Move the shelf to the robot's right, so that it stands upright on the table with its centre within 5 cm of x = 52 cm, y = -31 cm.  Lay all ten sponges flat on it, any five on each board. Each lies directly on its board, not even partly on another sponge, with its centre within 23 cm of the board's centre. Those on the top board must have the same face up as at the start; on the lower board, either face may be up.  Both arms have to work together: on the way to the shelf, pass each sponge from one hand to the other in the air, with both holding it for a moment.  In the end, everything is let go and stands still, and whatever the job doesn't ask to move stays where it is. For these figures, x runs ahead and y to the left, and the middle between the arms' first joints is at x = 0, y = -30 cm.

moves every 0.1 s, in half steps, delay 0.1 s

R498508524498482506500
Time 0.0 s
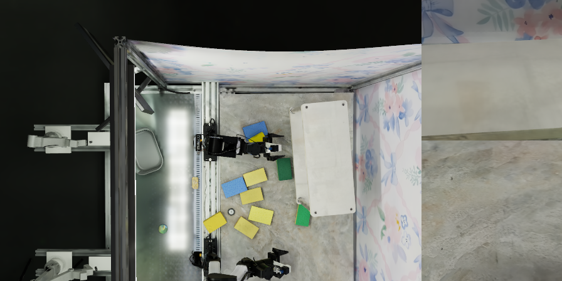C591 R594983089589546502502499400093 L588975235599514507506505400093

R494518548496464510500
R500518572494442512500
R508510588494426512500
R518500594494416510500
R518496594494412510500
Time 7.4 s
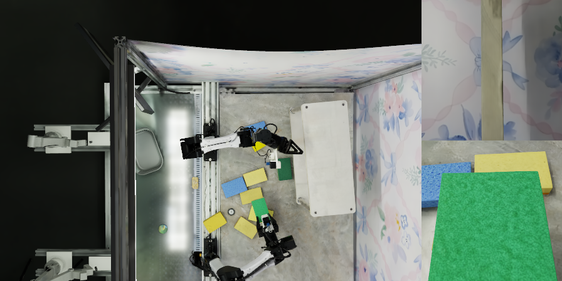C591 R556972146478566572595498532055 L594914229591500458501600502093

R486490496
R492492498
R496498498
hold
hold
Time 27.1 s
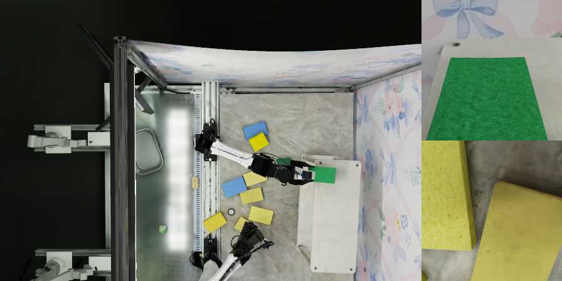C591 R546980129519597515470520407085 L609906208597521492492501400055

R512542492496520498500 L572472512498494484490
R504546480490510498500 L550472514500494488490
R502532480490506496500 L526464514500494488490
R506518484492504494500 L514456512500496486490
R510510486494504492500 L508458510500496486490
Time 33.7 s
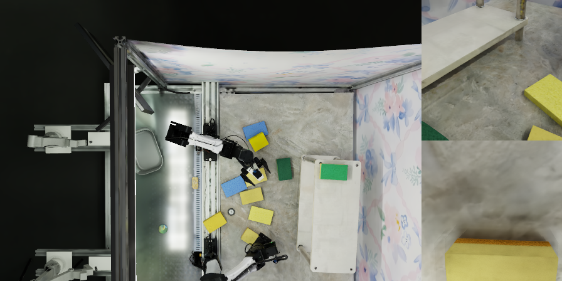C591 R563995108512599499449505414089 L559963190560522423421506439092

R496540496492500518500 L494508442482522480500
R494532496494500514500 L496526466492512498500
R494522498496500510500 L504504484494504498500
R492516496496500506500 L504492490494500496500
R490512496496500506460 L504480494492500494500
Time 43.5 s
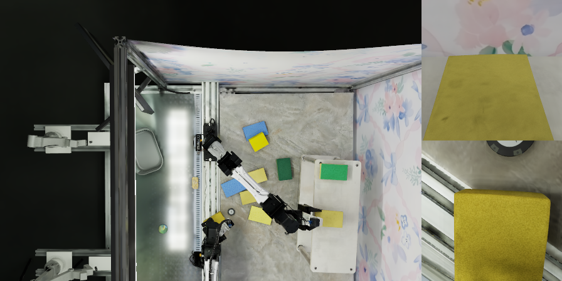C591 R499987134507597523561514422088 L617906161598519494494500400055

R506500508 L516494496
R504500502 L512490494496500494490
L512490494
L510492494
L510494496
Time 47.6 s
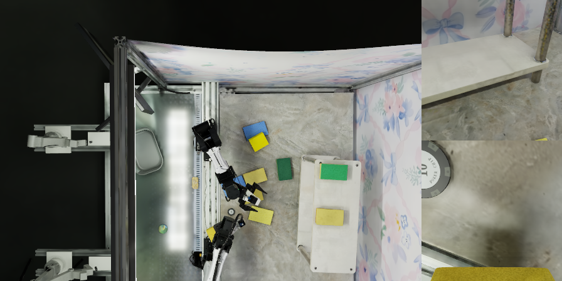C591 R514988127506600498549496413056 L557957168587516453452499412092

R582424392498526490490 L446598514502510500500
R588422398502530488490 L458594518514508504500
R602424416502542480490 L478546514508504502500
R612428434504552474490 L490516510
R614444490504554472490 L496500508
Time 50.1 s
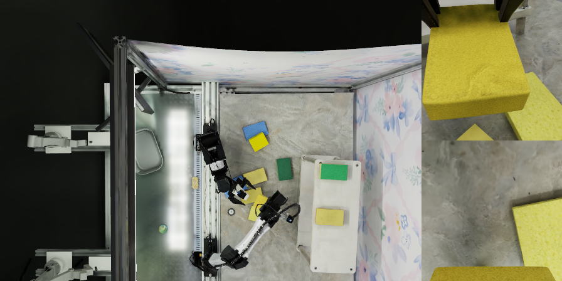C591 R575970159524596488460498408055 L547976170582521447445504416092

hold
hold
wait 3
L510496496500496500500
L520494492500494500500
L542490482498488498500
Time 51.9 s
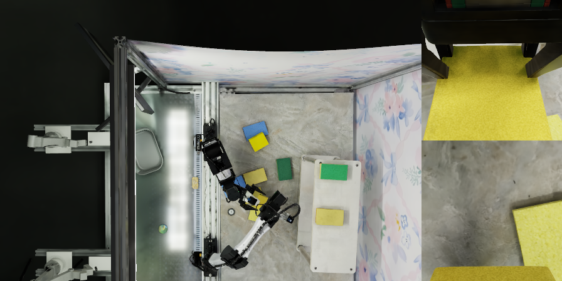C591 R575970159525596487460498408055 L560972164589518457456502410083

L508506496
L506508498502498502460
L504510500502498502460
L502506502502500502460
L502504500502500502460
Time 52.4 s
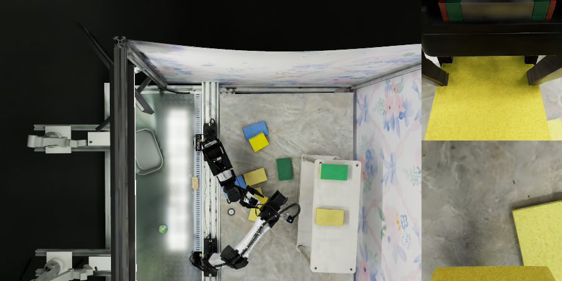C591 R575970159525596487460498408055 L561972164589518458458502409056

L502504500502500500460
L500504500502500500460
hold
hold
R498500500500500500538
R498500500500500500538
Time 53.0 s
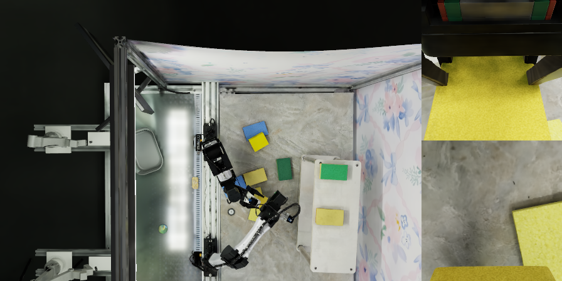C591 R575970159525596487460498408058 L561973164589518459458502409056

R498500500500500502531
L498494500
L498492498
L498492498
L498492500
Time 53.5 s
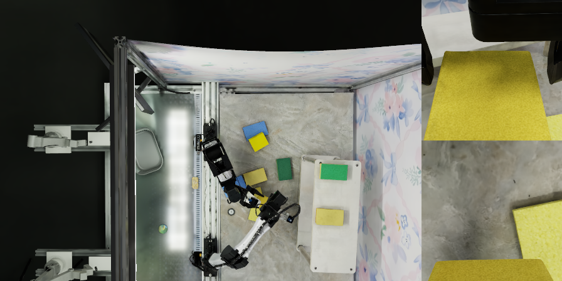C591 R575970159524596487460498408091 L562974164589520459458503409056

R504494488494494504500 L490496506
R508488476490490508500 L482500512498500500490
R550472470494486502500 L488514516502504506490
R588460468500486496500 L496522518504506510490
R608444462504476478500 L544524518506502516490
R604434462508466462500 L588526522508498520490
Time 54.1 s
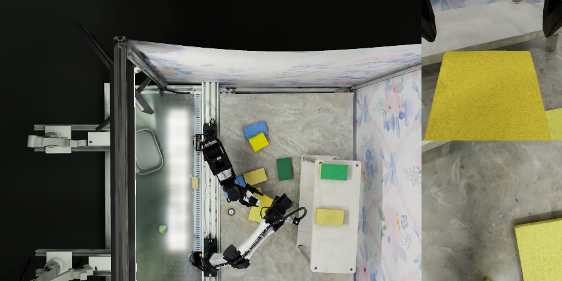C591 R583964157526596489464499407091 L562975166589522460458504409056

R548430458506448450500 L630518526506490522490
R510406454510436436500 L644514520506486522490
R474390452514424430500 L644524520508486524490
R464386458518418426500 L642528524508484526490
R458414460516414428500 L644528528508482524490
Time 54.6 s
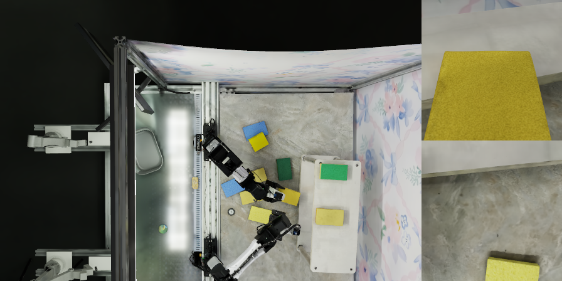C591 R581957143546588504497506400091 L591975175592530476473503404056

R450442464514410430500 L644524530508480524490
R440470466512406430500 L646518526504480520490
R430480468514402430500 L648512524502482516490
R434488462512414432500 L636510514496486506490
R442490458510426436500 L624512506492490500490
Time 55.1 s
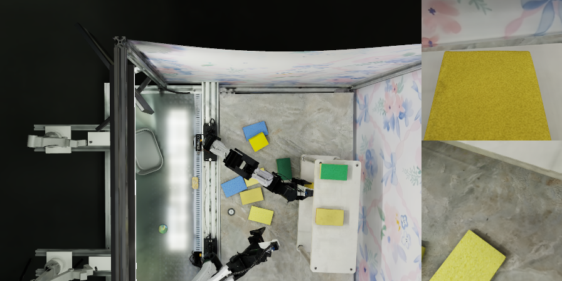C591 R562957126561570537545507411091 L625973181593536493491504401056

R470494454504460452500 L584520500492496498490
R494502448498490468500 L556524496494500498490
R506492474498496478500 L524516494
R508492492500494484500 L514504490494502498490
R508486504502492486500 L508494490494504498490
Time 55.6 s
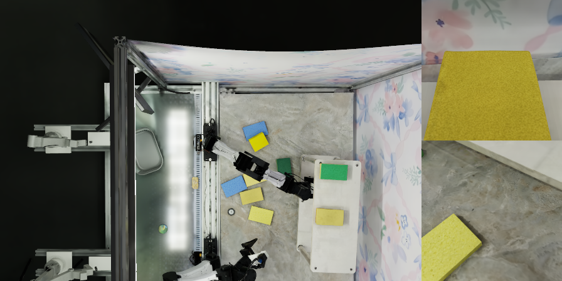C591 R556960114567559545556499417091 L639977183593536497496503400056

R508486506502494486500 L508492490494504498490
R508486506502494486500 L508494490494504498490
R508486506502496486500 L508494492494502498490
R508486504502496488500 L506496494
R508486502502498490500 L504502496
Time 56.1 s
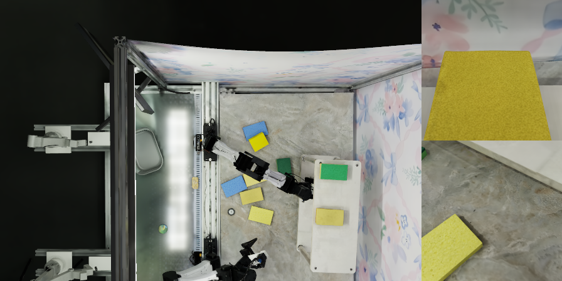C591 R556960114567557547558499418091 L640976182594535496495502400056

R508490502500500494500 L502504498
R504494502
hold
L502496502
L502496502
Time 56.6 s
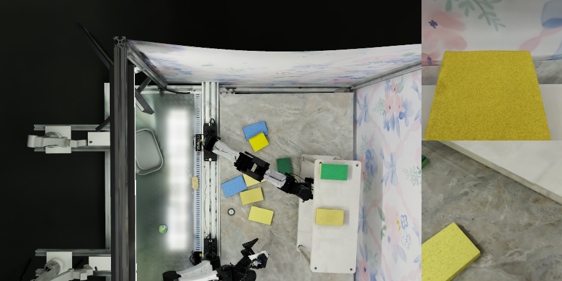C591 R557959114569555547558497419091 L640977182593535495494500400056

L500496502
hold
hold
hold
hold
R506512482500522510500 L500504498
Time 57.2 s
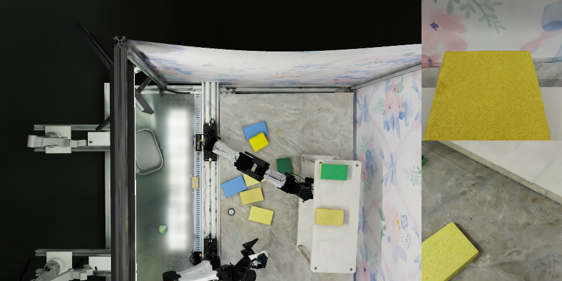C591 R557959114569555547558496418091 L640977182594535495495500400056

R514526466496542520500 L500508500
R514538478496558534500 L500520498502500502490
R510544492496566544500 L500530498504500504490
R506546520496564554500 L500534500504500506490
R502544532498564556500 L498530498504500506490
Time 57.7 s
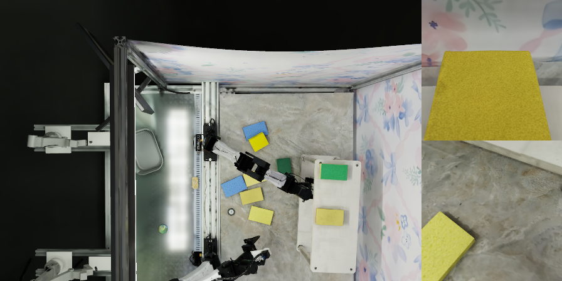C591 R559966118564571530539504408091 L640979182593536495495500400056

R496546544496562560500 L500516498502500504529
R488550550496560564500 L500508498502500502529
R486544554498558566500 L500506498502500502525
R482542560498556568500 L498510500
R490546560498550562500 L490504500
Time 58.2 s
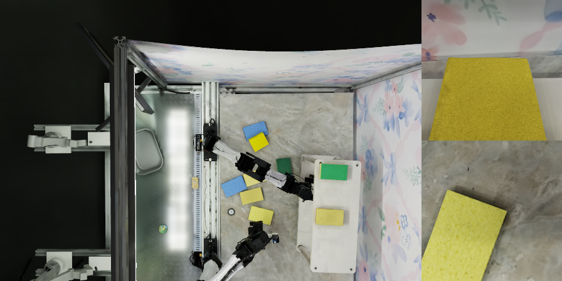C591 R561974133539591514511511401091 L641980182593536495495501400084

R494548562498544558500 L482500502
R506554548500532538500 L458486500502504502500
R516556536500522522500 L432474496500508502500
R502552510496510514500 L398456500500520502500
R498540496492502510500 L380430494500532500500
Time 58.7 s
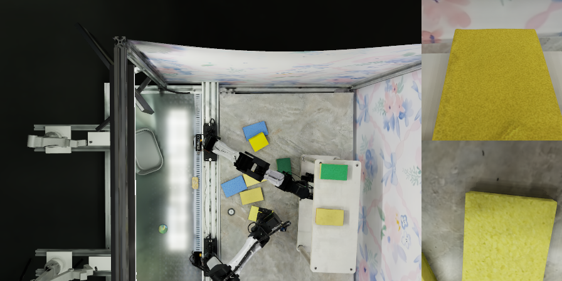C591 R565984145518598508488510401091 L634983184591540495493502400084

R494522494494500506500 L356430506500542502509
R492514492496500506500 L344446520504548506509
R492512490494500506500 L332468534506552512505
R490512488494500508500 L326484540508552518500
R488512488494500508500 L322496550510552524500
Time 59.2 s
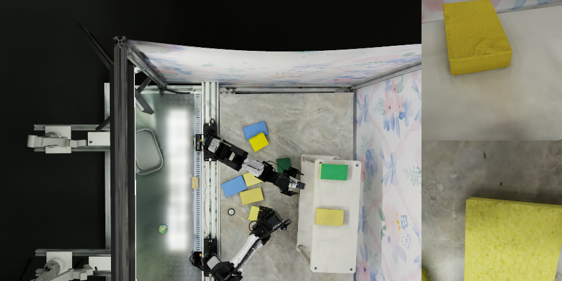C591 R566987146518598508487510401091 L606972189586544473470501405092

R488514488494500508500 L312506550510552528500
R490512488494500508500 L306510548508554528500
R490510490494500506500 L302514546508554530500
R492506492 L324508544506546522500
R496500494 L344502542504540516500
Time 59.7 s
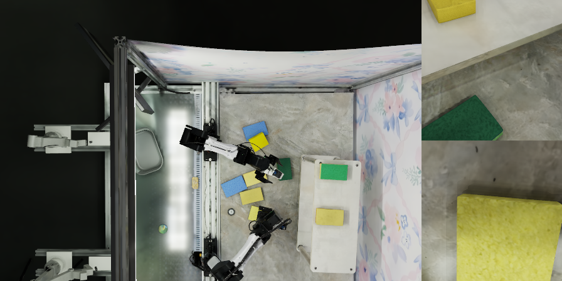C591 R565988145515599506487508401091 L572961203574548452446499416092

R498500496 L400500540504520508500
L448496538506504500500
L472512518506502502500
L482520508506504506500
L484522500504506506500
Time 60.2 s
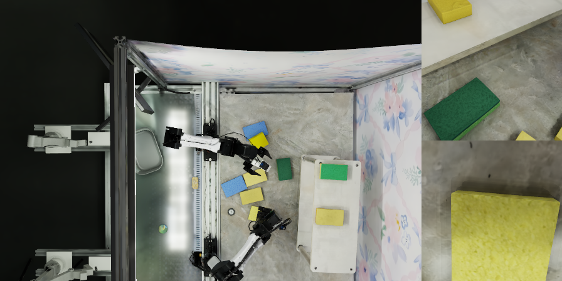C591 R565988144514599505487507401091 L563956210575545451444502417092

L484520498502506506500
L486518496502506506500
L486518496502506506500
L488518498502504506500
L490514500
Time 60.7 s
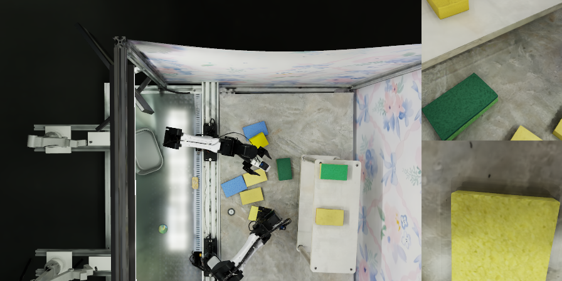C591 R565988144514599505487507401091 L562957210573546450443502418092

L494512500
L496506500
hold
hold
hold
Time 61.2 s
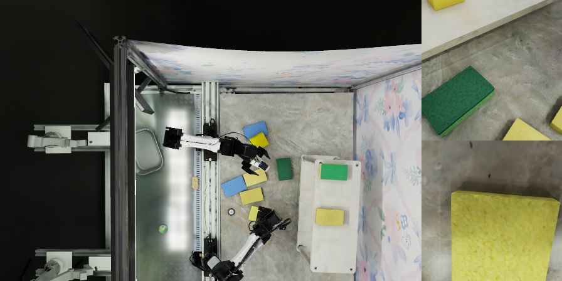C591 R565988144514599505487507401091 L561958210572548449442501419092

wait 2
R506504498 L506482484494506488500
R512508498500504502500 L512464468486514476500
R526520494498506504500 L512452440478526458500
R542532490496510506500 L510438416470536444500
R548538492494512508500 L496446394464546438500
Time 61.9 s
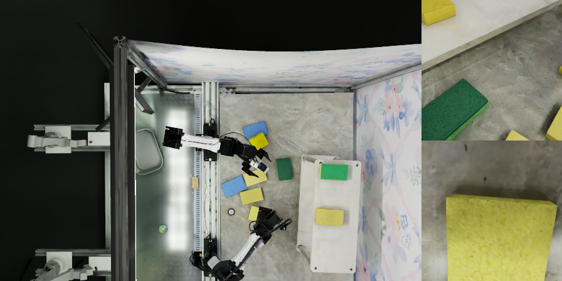C591 R567991143512599503484505401092 L561959204571537440434503425092

R544538496496510506500 L488444386460550434500
R530536502496504506500 L486472396466546448500
R518536502494502508500 L486490412472538458500
R514528506496502506500 L492512444484522480500
R512520506 L496532466494512498500
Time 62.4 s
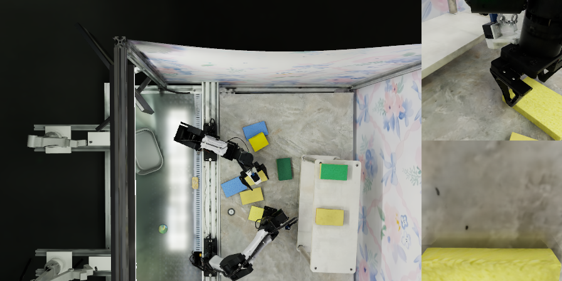C591 R572999142507600498480499402092 L558970185554520418416505446092

R508512504 L502504484494504498500
R508510504 L504490490494502496500
R506508502500500500460 L502480492494500494500
R504506500498500502460 L502482492494500494500
R500506496498500504460 L502484494494500496500
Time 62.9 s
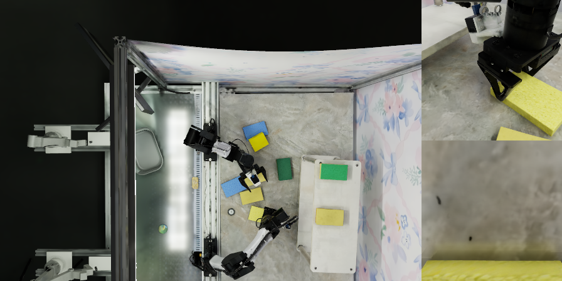C591 R572999142507600498480500402068 L558972183552520417415504447092

R496504494496500506460 L504486496494500496500
R488494488494504510460 L504490498
R480484480490508512460 L502496498
R474456478488520514490
R472432480488532514490
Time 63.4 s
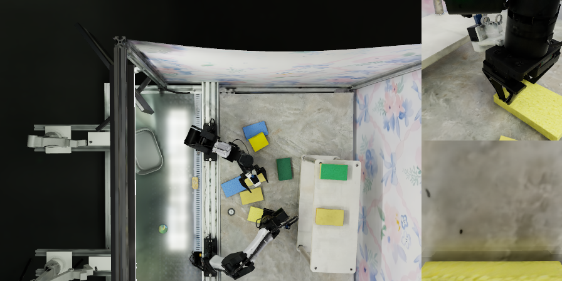C591 R570999141503600495478496403063 L558970183553517417415505447092

R476400490488554508490
R476382498488570504490
R476380510490582500490
R474388520492588498490
R476420524492588498490
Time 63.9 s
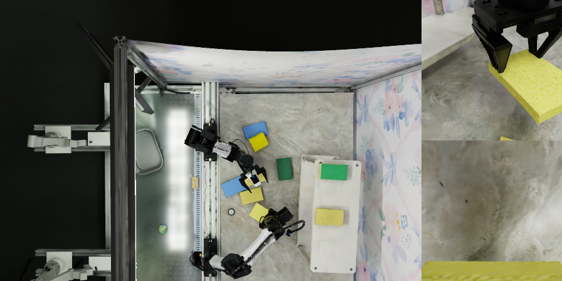C591 R573978145503600495443497418063 L558970183553517417415505447092

R480450524492588500490
R482484522490580504490
R486498520492570504490
R492500518494546502490
R500498518498524500490
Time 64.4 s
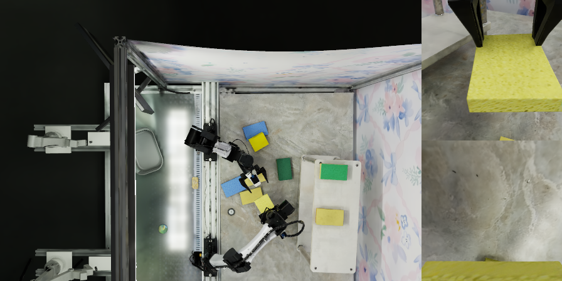C591 R574971151503600495414500448063 L558970183553517417415505447092

R498500510498512500490
R496502502496506502490
R494504498494502504490
R494504498494500504490
R494504498494500504490
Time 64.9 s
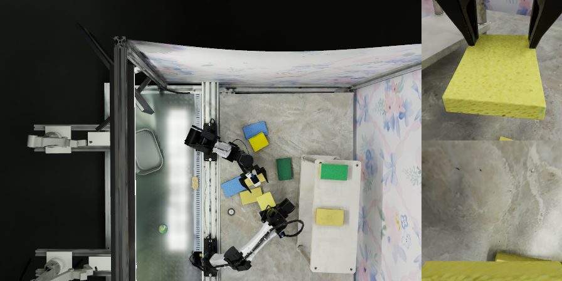C591 R574970152504600496411502455063 L558970183553517417415504447092

R492504498494500504490
R492504498
R494502498
hold
hold
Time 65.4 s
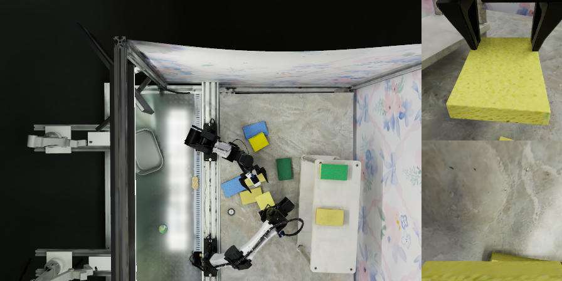C591 R573971152502600494411499455063 L558970183553517417415504447092

hold
hold
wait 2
L504500490502502502500
L508500480502504504500
L520498458504510506500
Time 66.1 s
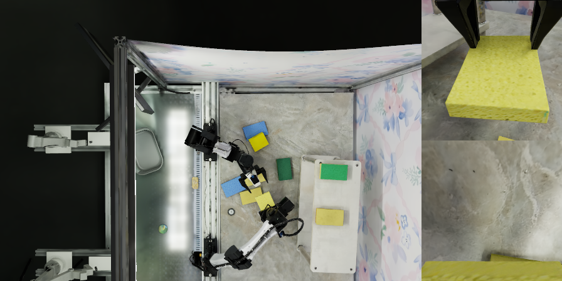C591 R573971152502600493411499455063 L557971182551519416414503449092

L536488440502512504500
L544482432502512500500
L540484434500512500500
L532484450500508498500
L528486464
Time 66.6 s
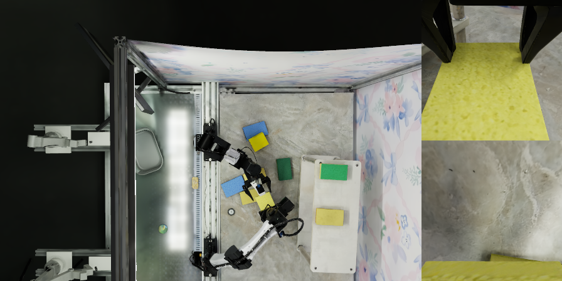C591 R573971152502600493411499455063 L562972170542523412410500457092

L518486480
L516486490
L514484496
L516484496
L516484496
L516484496498498496460
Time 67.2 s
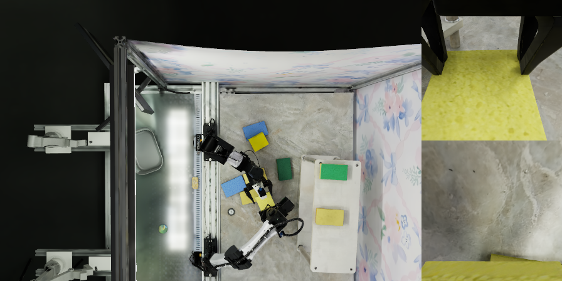C591 R573971152502600493411499455063 L563972167540523411409500459092

L514488498498498496460
L510494500500498498460
L506494500500500498460
L504494498500500498460
L504494498500500498460
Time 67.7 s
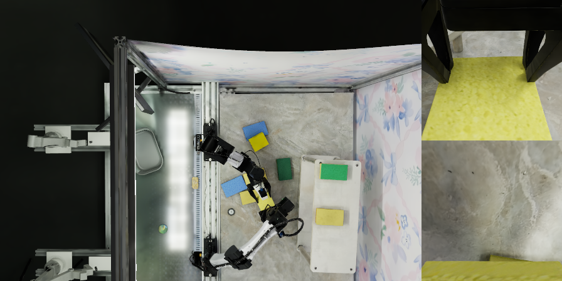C591 R573971152502600492411499455063 L564971167541522411409501458064

L502494498
L502494500
R500500504502500500530 L502494500
R500500504502500500530 L502494500
R500500502502500500525 L500496500
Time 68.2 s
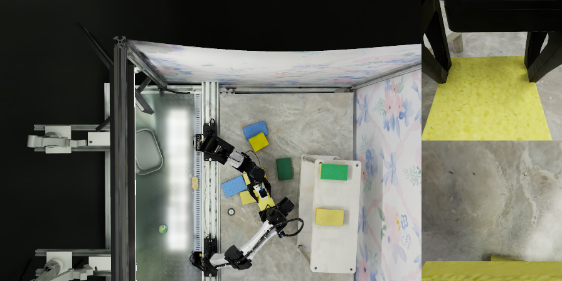C591 R574971152503600493411499455079 L565970167541522411409502459064

L496502502
R496500498 L496504502
R496500496 L496504504
R504496480498494502500 L478514512502506506490
R512492464498488502500 L458524520504514510490
R528482426498488502500 L448534558508506518490
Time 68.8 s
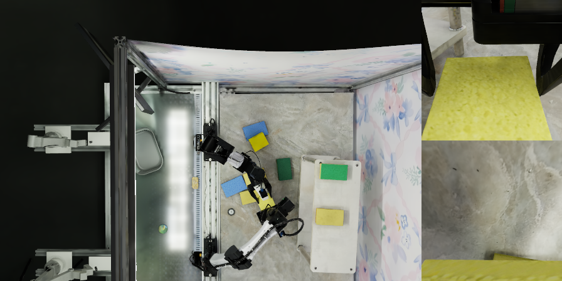C591 R574971152503600494411500454091 L564970167540522411409501459064

R542472392498492502500 L448540592512496524490
R544462396502500498500 L480522614516464526490
R534456416504506494500 L508506618518438528490
R512466454 L536458602518416518490
R496478478 L558428596518398514490
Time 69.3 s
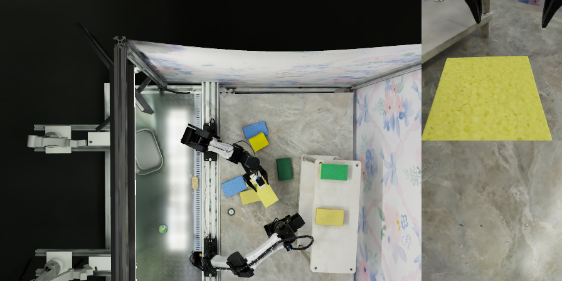C591 R583969136501600493410498456091 L562966184555527421418500443064

R492484488 L564386576514398506490
R492484488 L562362566512400500490
R494482490 L554362562510402500490
R494482490 L546366562510404500490
R500486502502484494492 L542368548510412500490
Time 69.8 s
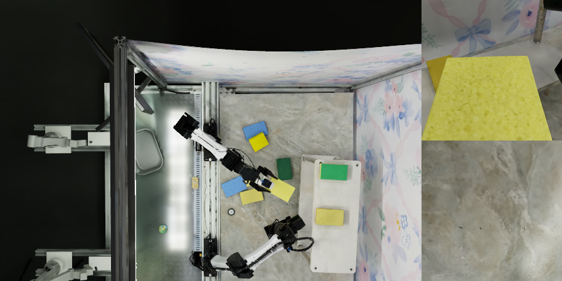C591 R582969135502600493410498456091 L571934190588523459457504410064

R504492516504472490492 L538366536508420500490
R498504538504450488495 L552376506504444500490
R490514558504434486500 L566390484500464500490
R476518574504420486500 L598426468498486500490
R470518580504414484500 L626450460496502498490
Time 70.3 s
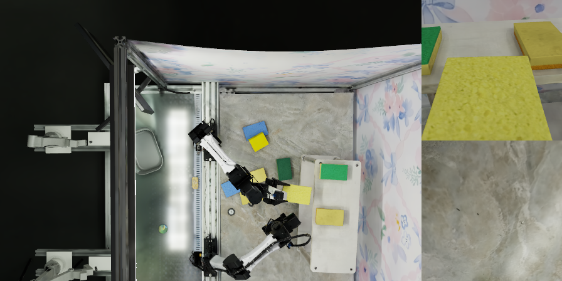C591 R578969140505600495424501435084 L582903186598518488488502401064

R468516580504412484500 L648478474496506496490
R466516580506410484500 L654486476496508492490
R466518582506410484500 L638494482494506488490
R464518582506410486500 L622496490492502484490
R464518586508410486500 L584510500496498490490
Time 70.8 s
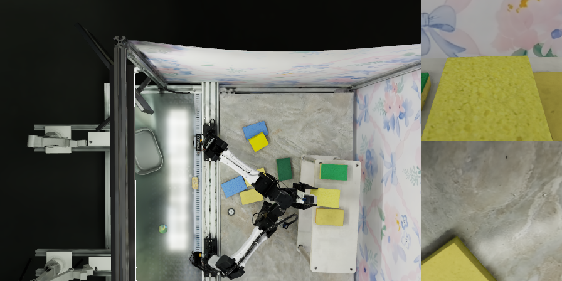C591 R563975155510600500476503403084 L613902184598516492492499400064

R462518588510412486500 L556518510500494496490
R464522588510418486500 L526506508
R468522588512424486500 L514494504
R480534572512442488500 L508488504
R488550556510460492500 L508490504
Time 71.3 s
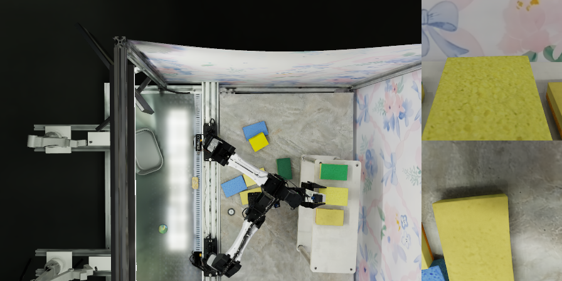C591 R552979167512599507522504403084 L619906184599516494494499400064

R494554528504480498500 L508492504
R494550512498494502500 L508492504
R498538510 L508492502
R500530512 L506496502
R502526516 L504500500
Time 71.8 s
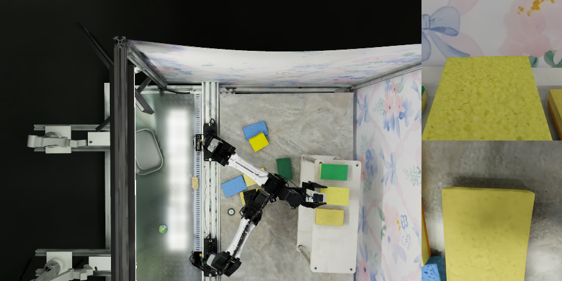C591 R549985168511599507533503406084 L620904185599514494494499400064

R502522516
R502522516
R502522516
R502520514
R502510510
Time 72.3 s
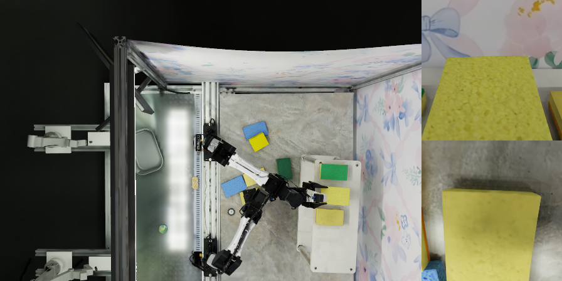C591 R549988169511599507533503406084 L620904185599514494495499400064

R502502506
hold
hold
hold
hold
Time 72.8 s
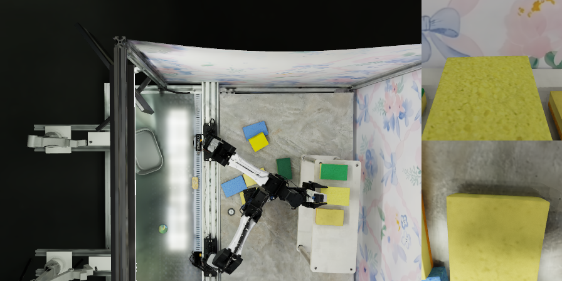C591 R550988170511599508533504406084 L620904185599514494495499400064

R506502500 L498504500
R514506502500502500500 L496508500
R530518506498506502500 L494520500502500504490
R546526512498508502500 L490530500504502506490
R550530514498510502500 L490542500506502508490
R546530510496508502500 L490544500506502510490
R530530506496506502500 L490528500504500506490
